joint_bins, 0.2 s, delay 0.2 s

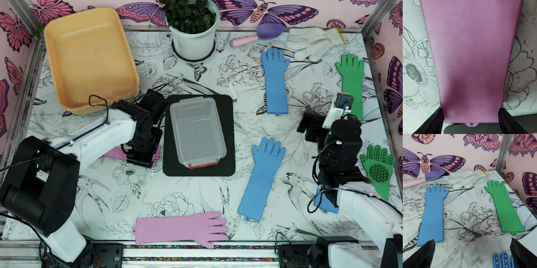R joints 2 73 23 27 14 3, 365 -334 134, 90 -21 -38, -21 -98 4, 91. L joints -28 107 67 -50 0 -105, 283 153 22, -1 0 -100, 97 -22 -1, 66. Camera 5 5 864, 38 0 -93, 0 -100 1

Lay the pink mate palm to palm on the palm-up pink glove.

128 128 128 128 128 128 255 128 128 128 128 128 128 240
